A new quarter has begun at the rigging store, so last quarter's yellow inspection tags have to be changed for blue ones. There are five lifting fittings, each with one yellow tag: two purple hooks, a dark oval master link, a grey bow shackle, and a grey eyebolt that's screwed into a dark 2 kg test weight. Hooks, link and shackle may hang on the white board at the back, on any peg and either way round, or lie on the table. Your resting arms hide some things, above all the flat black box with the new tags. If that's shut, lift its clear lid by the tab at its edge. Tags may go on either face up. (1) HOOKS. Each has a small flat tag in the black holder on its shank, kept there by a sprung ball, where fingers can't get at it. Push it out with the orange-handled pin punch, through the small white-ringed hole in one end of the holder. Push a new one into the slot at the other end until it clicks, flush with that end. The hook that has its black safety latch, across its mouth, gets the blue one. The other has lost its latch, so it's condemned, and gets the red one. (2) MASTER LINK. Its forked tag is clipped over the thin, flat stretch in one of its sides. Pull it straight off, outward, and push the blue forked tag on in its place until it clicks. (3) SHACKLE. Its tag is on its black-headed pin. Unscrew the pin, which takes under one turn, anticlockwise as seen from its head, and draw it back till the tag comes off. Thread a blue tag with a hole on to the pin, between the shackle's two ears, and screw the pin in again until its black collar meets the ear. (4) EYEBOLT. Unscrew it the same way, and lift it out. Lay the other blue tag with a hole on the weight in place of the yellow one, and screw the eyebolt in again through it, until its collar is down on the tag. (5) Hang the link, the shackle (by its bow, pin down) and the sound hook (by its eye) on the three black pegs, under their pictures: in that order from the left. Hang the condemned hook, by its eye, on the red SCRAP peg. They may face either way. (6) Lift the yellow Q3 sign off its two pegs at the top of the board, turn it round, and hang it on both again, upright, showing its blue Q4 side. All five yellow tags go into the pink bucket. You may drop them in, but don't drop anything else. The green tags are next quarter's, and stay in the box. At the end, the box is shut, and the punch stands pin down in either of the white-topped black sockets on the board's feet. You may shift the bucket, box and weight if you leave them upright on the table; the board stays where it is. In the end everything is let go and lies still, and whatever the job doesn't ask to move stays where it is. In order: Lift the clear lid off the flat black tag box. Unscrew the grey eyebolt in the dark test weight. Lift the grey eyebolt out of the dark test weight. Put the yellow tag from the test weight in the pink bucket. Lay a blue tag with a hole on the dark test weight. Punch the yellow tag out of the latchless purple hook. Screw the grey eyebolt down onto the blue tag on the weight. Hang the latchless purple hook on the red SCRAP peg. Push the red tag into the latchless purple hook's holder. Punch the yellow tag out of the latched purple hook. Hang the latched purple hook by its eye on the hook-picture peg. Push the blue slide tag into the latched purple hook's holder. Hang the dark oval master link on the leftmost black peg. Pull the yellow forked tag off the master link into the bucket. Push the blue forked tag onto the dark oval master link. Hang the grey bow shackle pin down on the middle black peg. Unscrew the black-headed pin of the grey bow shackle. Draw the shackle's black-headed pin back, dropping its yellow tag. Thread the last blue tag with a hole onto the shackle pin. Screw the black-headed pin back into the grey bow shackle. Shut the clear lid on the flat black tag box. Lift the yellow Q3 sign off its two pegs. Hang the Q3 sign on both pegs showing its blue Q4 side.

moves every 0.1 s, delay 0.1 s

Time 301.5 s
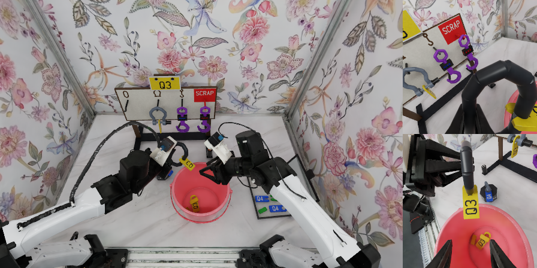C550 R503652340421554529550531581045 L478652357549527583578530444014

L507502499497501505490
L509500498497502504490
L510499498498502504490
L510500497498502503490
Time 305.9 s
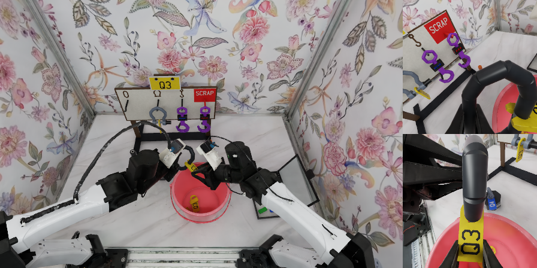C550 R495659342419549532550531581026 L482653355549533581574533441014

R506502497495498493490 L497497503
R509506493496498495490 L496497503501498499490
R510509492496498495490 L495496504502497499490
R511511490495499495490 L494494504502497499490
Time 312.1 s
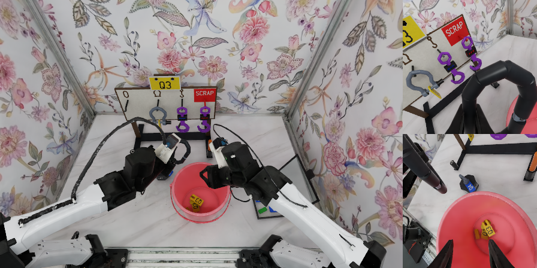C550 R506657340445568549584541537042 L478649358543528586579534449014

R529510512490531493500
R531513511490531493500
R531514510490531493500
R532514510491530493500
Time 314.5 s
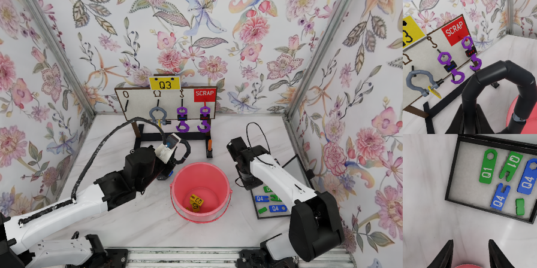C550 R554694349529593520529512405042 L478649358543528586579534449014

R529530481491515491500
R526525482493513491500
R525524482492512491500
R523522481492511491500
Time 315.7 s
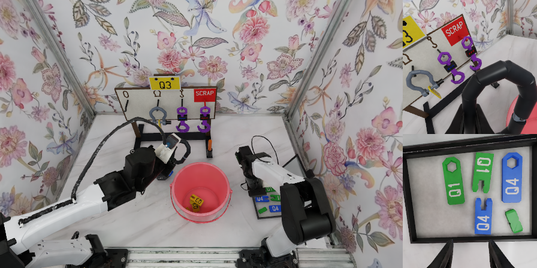C550 R563709345534594506503505400042 L478649358543528586579534449014

R514507483492502492500
R512505483492501492500
R512505483492500492500
R512505483492500492500
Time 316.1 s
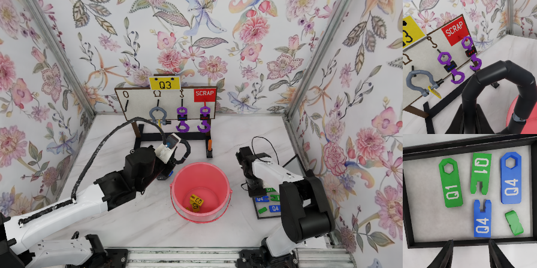C550 R564709345535594505501505400042 L478649358543528586579534449014

R512504483492500492500
R511503484493500493500
R508501487494500495500
R505500491496500497500
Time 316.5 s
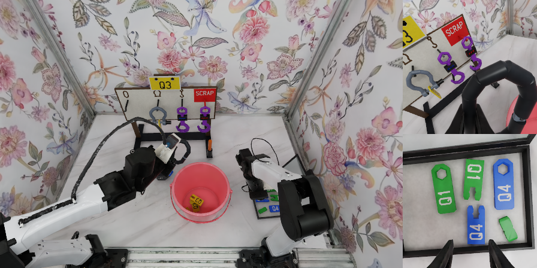C550 R566710342540592500501500400042 L478649358543528586579534449014

R502499495
R501500498
hold
hold
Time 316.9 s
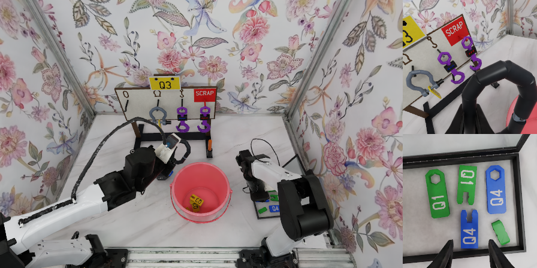C550 R567710340541591498501498400042 L478649358543528586579534449014

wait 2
R499504501
R499508502
R498515502
R497520505502499501500
R496519507503499501500
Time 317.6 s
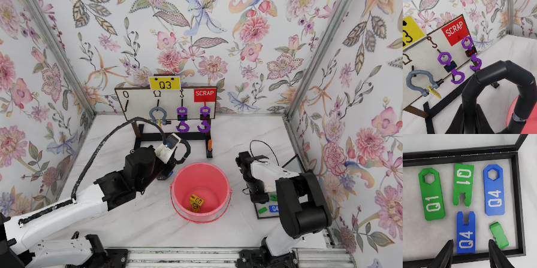C550 R568714339542591495501495400042 L478649358543528586579534449014

R496517508504499501500
R496513510505499501500
R497513508504499502500
R496513508504500502500
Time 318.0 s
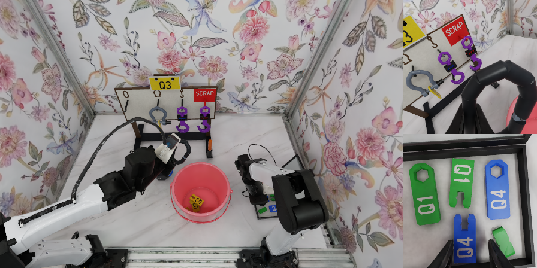C550 R568718339543590496501495400042 L478649358543528586579534449014

R496508507503500502500
R495508507503499502500
R496507506503500503500
R495507506502500503500
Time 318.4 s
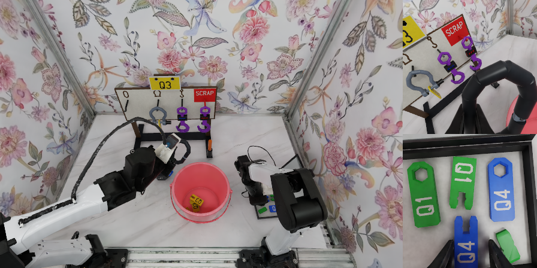C550 R568718340543590497501496400042 L478649358543528586579534449014

R495507505502500503500
R494507505502499503460
R495507505502500503460
R495507502501500503476
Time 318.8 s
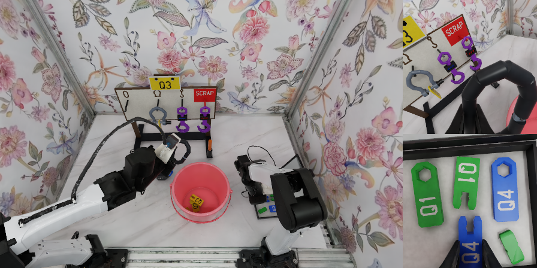C550 R568718340543590498501498400025 L478649358543528586579534449014

R495507502501500503476
R495507502501500503476
R495495502501500503490
R496483502501500503490
R496472502501500503490
R496461503501500503490
R496466504502499503490
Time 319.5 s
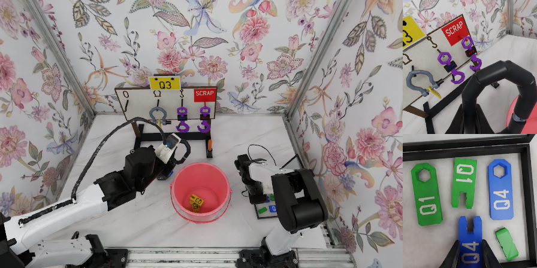C550 R567714341543590498501497400025 L478649358543528586579534449014

R497477501
R497488498
R497492499
R497492502
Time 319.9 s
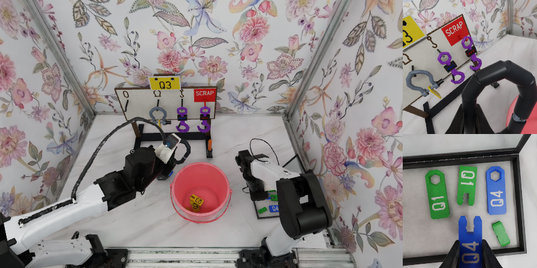C550 R567711340542591497501496400025 L478649358543528586579534449014

R497492504
R498493505
R498496503
hold
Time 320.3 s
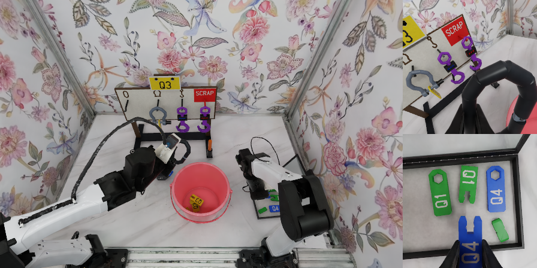C550 R567708341541591499502498400025 L478649358543528586579534449014

hold
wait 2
R499498500501497500490 L509500503499503500490
R498496499502493500490 L519499507498507500490
R496491498503489500490 L532498512497512499490
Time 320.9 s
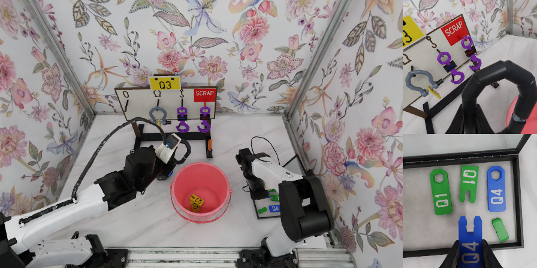C550 R566708341540592500504499400025 L480651359545530584578533447014

R495489496502485500490 L540491516497515497490
R495491495501484500490 L541485515498516496490
R495490495501482499490 L544484514498518495490
R494489495500481499490 L545487513498519495490
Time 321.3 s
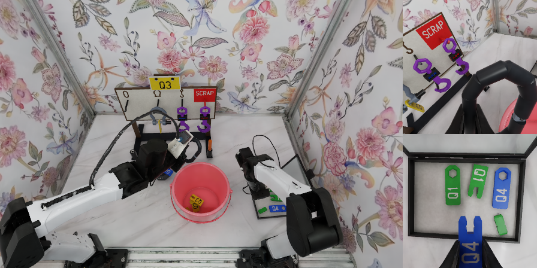C550 R564702342538592511518504402025 L491653364555535576570530435014

R493490496500482499490 L541489512498518495490
R492487497500482499490 L541492512498519495490
R490485499500480499490 L543493513498521495490
R491486500500483499490 L537491511499518495490
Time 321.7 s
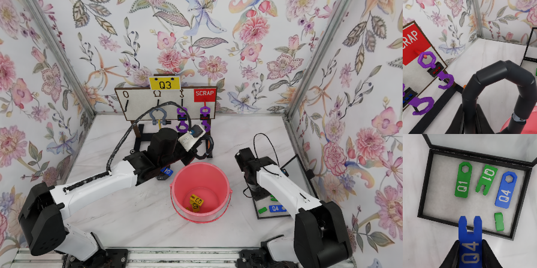C550 R561697341535592520536506407025 L503654369568537563559524423014

R488481504502481500490 L538493511498520494490
R485476507503480500490 L539496511498522494490
R486480507503483501490 L532494509499519494490
R484477509503481501490 L532499510498520494490
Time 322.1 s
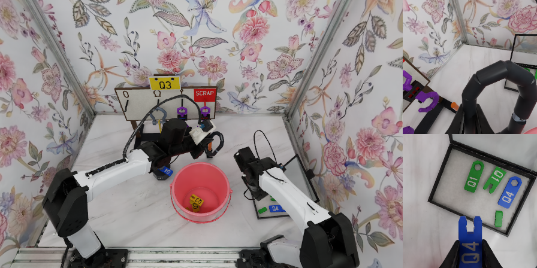C550 R558690342530591528552509415025 L514657375579536549546518413014

R482476509503479501490 L532502509497523494490
R477471512504476501490 L535504513497526492490
R474468513505474502490 L532511513497527492490
R474469513505474502490 L526516509496528492490
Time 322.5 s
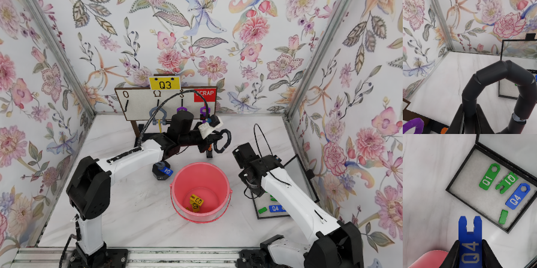C550 R552682344523591536569511428025 L523661381589533531528512405014

R473472513504473502490 L523516506496529491490
R472474512504473502490 L517510502497525491490
R470475513505473502490 L512505499498522492490
R469479512505473502490 L507497494500515494490
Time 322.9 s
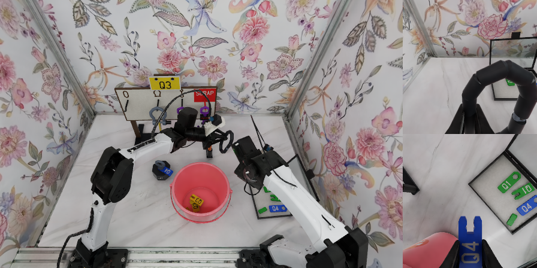C550 R545674347511590543584514448025 L528670385595528509508505400014

R468481513505472502490 L505491493501511495490
R467485512506472503490 L503490493501507497490
R466487513507472503490 L502491495501505498490
R464492514507472504490 L502492497501503498490
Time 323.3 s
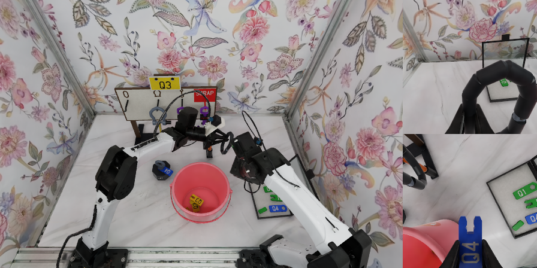C550 R538670347499589545595515472025 L529669384597525503502505400014

R464494514508474505490 L501493498500503499490
R470494515508480505490 L501495499
R476496518507485505490 L501497500
R482498521506490504490 L499504500
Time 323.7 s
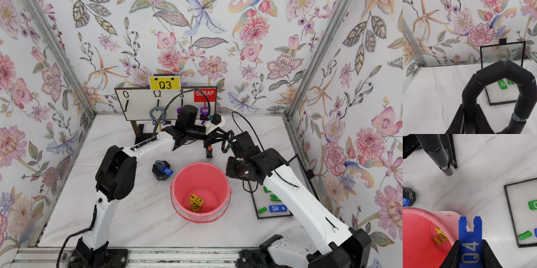C550 R532669348488588547598518493025 L530665383597522501499508400014

R484499522505492504490 L499509500497500502490
R486499523505494503490 L499510500
R488497523505496504490 L499506501
R489494524506497504490 L499503500
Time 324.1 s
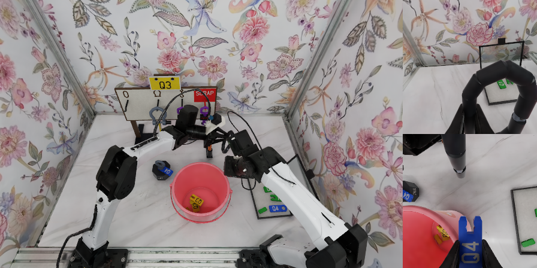C550 R530670351485588545598517499025 L530667383597524500499505400014

R490492525506498504490
R490492524506499504490
R491492521506499504490
R491494517506499504490
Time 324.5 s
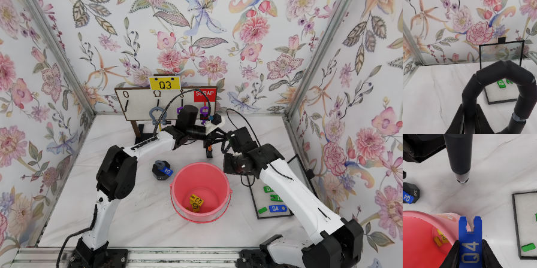C550 R529670353484588545598518500025 L530668383597524500499505400014

R491494516506500504490
R492494515506500504490
R492494515505500504490
R493495513504500504490
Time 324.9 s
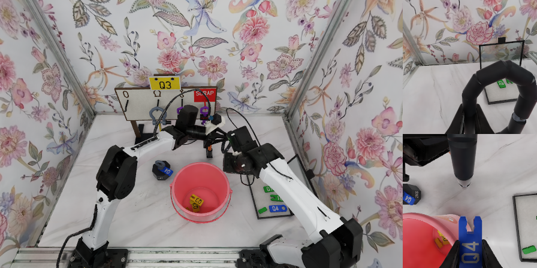C550 R528669355483587547598519501025 L530668383597524500499505400014

R494496510503500503490
R496496507503500502490
R498496504
R499498501 L500498501
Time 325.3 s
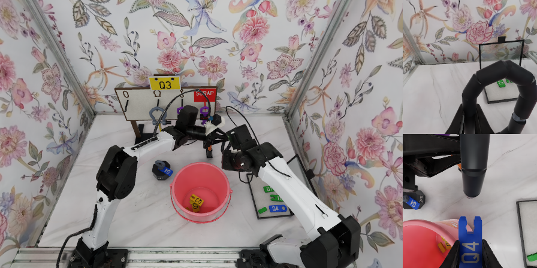C550 R527668357481585549598521501025 L529668383597525500499505400014

L500498501
L500498501
L500498500
L500498500
L500498501
L500498500
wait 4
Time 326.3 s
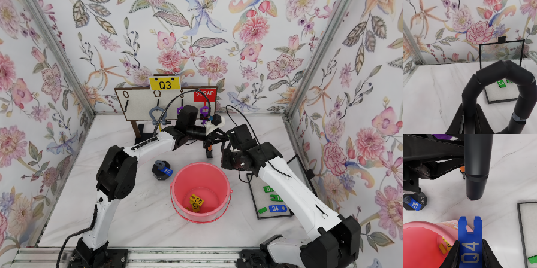C550 R527668358481585550598521502025 L530668383597524500499505400014

R501501502
R502501505498500500490
R502501506
R502501508497500500490
R502502508497500500490
R502502507497499499490
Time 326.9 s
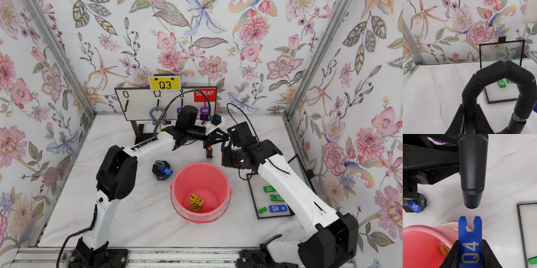C550 R527668360481585549598522500025 L530668383597524500499505400014

R502503504497499499490
R501503501
R501503499
R501502499
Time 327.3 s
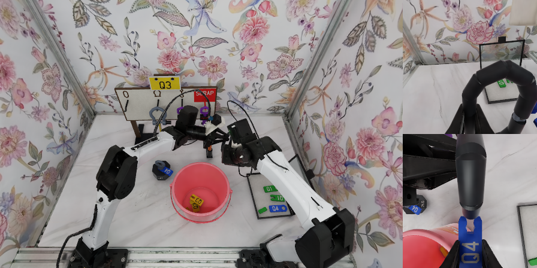C550 R527668361481586548598522500025 L530668383597524500499505400014

R501502500
R501502500
R501502500
R502502500
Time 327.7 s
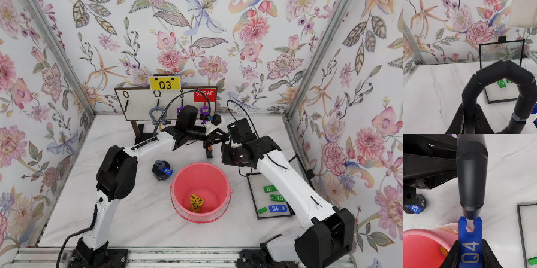C550 R528668361481586547598521500025 L529668383597524500499505400014

hold
hold
hold
hold
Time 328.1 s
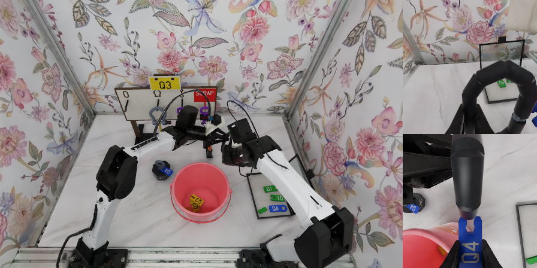C550 R528669361481586547598521500025 L529668383597524500499505400014

R499500502
R500500505501499501490
R500500507
R500499508
R498498507
R497497505
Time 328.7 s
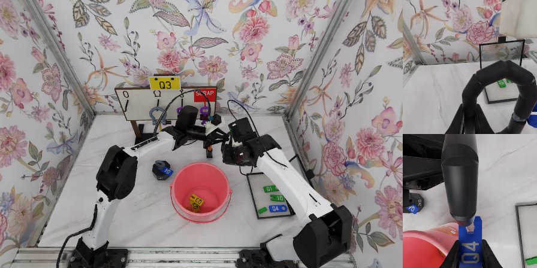C550 R528669362481587545598521501025 L529668383597524501499505400014

R498497504503500502490
R499497504
R498497504
R499497504
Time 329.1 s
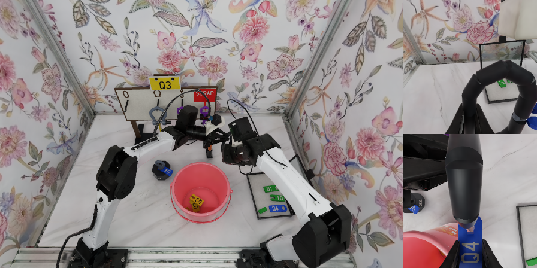C550 R528669362480587545598522501025 L529668383597524501499505400014

R499498504
R500498503
hold
hold
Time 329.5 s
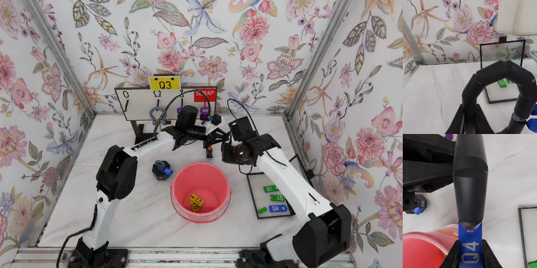C550 R527669363479586546597523501025 L529668384597524501500505400014

R500498506 L502500495500502500490
R500496511503501500490 L504500491499503500490
R500496512503501500490 L505500490499503500490
R500495515504501500490 L505500489498504500490
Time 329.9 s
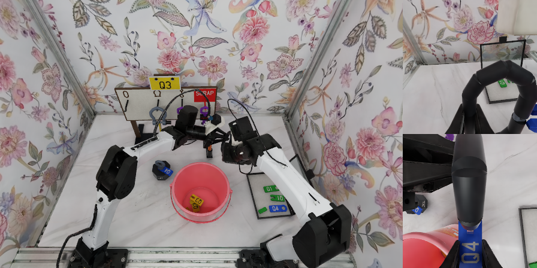C550 R527669363478586547597523502025 L529668384597524501500505400014

R500494518504501500490 L504501489498504500490
R500493521505502500490 L504501488498505500490
R500492523506502500490 L505501486497506500490
R501489523507503500490 L506501482497507499490
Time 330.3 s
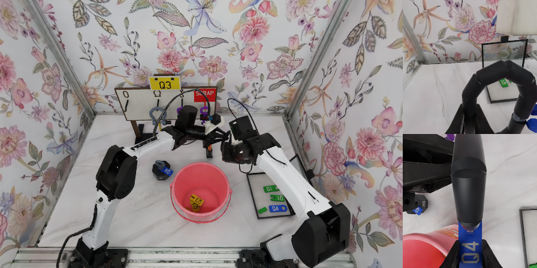C550 R527669364478586546597524502025 L529668385597525503501506400014

R501488525508503500490 L508501477496509499490
R502488524509503500490 L508501477496509499490
R502487524509503500490 L508500477496509500490
R502486523509504500490 L509500476496509500490
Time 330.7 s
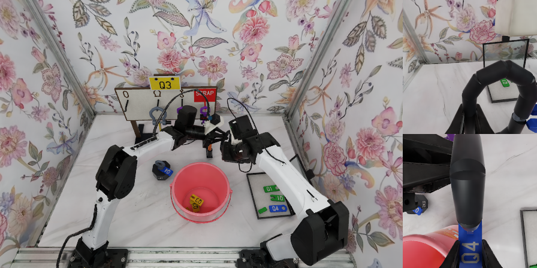C550 R527669365477586546597524503025 L529669385597524503502506400014

R502487523509504500490 L509500476496509500490
R502486523509504500490 L509500476496509500490
R502486523509504500490 L509500476496509500490
R502487523509504500490 L508500477496509500490
R502486522509504500490 L508500476496509500490
R502487522509504500490 L508500476496509500490
R502484525511504500490 L510500473495511500490
R502482528512504500490 L511501469494512500490
R502482528512504500490 L511501469494512500490
R502480530513505501490 L511501466494513500490
R502478533515505501490 L512501464493514500490
R502478534515505501490 L512501462493515500490
R502476536516506501490 L513501459492516500490
R502474538518506501490 L514502457491517500490
R502474538518506501490 L514502457491517500490
R502474538517506501490 L514502457491517500490
R502474538517506501490 L514502457492517500490
R502474538518506501490 L513502457491517500490
R502474538518506501490 L513501457491517500490
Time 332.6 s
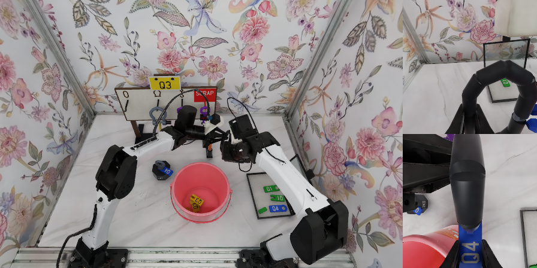C550 R527669365477586545597524503025 L529669385597524504502506400014

R502474538518506501490 L514502457491517500490
R502474538518506501490 L514502457491517500490
R502474538518506501490 L514502457491517500490
R501475535517505501490 L512501460492516500490
R500477532516505501490 L510501464492515500490
R500480526514504501490 L509500469493513500490
R501483521512504500490 L507500474495511499490
R501486516510504500490 L506499479496509499490
R501489510508503500490 L505498483497507499490
R501492505506503500490 L503498488498505499490
R501495500504502499490 L502497492499504499490
R501496500504502499490 L502498493498503500490
R502499496502502499490 L502500495498503500490
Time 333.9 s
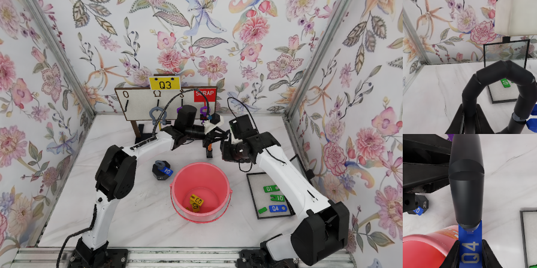C550 R527668365477586546597524503025 L528668385597524504502507400014

R502501493500502499490 L501501496498502500490
R502503490 L501500497
R502503490498501498490 L501500498
R502506486497501498490
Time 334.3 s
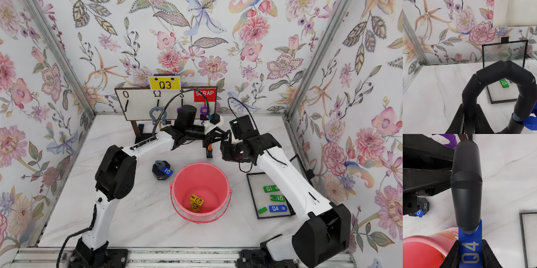C550 R527668365477584549597524503025 L529667385597524502501507400014

R503506484496501498490
R503506482496501498490
R504506482496501498490
R504506482495501498490 L500500503
